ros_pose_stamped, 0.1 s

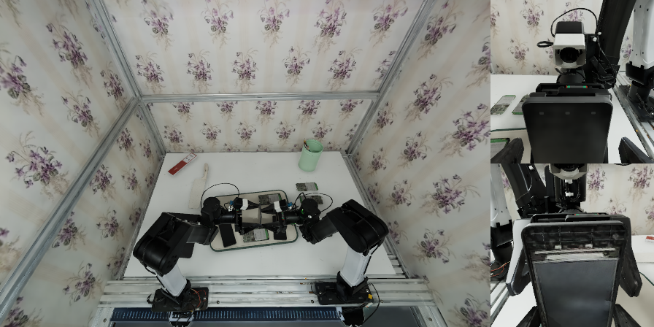R 246 -13 151, 1 100 0, 100 -1 0, 57. L 245 7 178, 0 -100 -1, -100 0 2, 78. Camera -123 60 899, 67 -2 -75, -4 -100 -1
right_pose: {position: {x: 0.2458, y: -0.0135, z: 0.1505}, orientation: {x: -0.503, y: -0.497, z: -0.501, w: 0.499}}
right_gripper: {position: 0.0566}
left_pose: {position: {x: 0.2449, y: 0.0075, z: 0.1777}, orientation: {x: 0.507, y: -0.500, z: 0.492, w: 0.500}}
left_gripper: {position: 0.0780}

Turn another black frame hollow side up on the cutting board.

right_pose: {position: {x: 0.2478, y: -0.0124, z: 0.1471}, orientation: {x: -0.515, y: -0.509, z: -0.489, w: 0.487}}
right_gripper: {position: 0.0513}
left_pose: {position: {x: 0.2463, y: 0.0407, z: 0.1813}, orientation: {x: 0.517, y: -0.498, z: 0.487, w: 0.496}}
left_gripper: {position: 0.0779}
